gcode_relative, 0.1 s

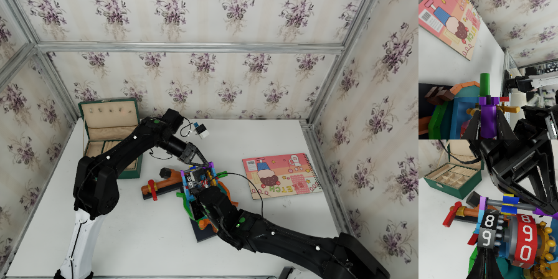R 271 -27 157, 74 49 -46, 52 -85 -7, 0. L 369 -59 170, -31 -85 -43, -56 -20 80, 17. Camera -113 -62 867, 65 -1 -76, 0 -100 2

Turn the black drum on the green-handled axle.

T1 G91 G1 X-0.5 Y-0.2 Z0.5 A0.0 B-0.2 C0.0 S0.0
T2 G91 G1 X0.0 Y0.0 Z0.0 A0.0 B-0.2 C-0.1 S0.0
